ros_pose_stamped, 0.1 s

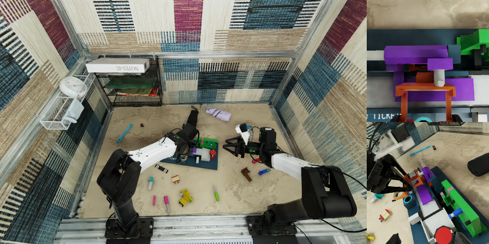R 323 -144 155, 36 89 -26, 80 -44 -41, 52. L 337 62 96, 45 -11 -89, -19 -98 3, 45. Camera -109 69 863, 63 0 -78, -2 -100 -1
right_pose: {position: {x: 0.3232, y: -0.1441, z: 0.1552}, orientation: {x: -0.739, y: -0.289, z: -0.418, w: 0.441}}
right_gripper: {position: 0.0520}
left_pose: {position: {x: 0.3367, y: 0.0617, z: 0.0958}, orientation: {x: 0.968, y: -0.088, z: 0.234, w: 0.036}}
left_gripper: {position: 0.0449}

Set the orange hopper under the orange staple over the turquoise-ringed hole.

right_pose: {position: {x: 0.3232, y: -0.1440, z: 0.1553}, orientation: {x: -0.740, y: -0.290, z: -0.418, w: 0.441}}
right_gripper: {position: 0.0526}
left_pose: {position: {x: 0.3382, y: 0.0654, z: 0.0747}, orientation: {x: 0.969, y: -0.085, z: 0.229, w: 0.020}}
left_gripper: {position: 0.0391}
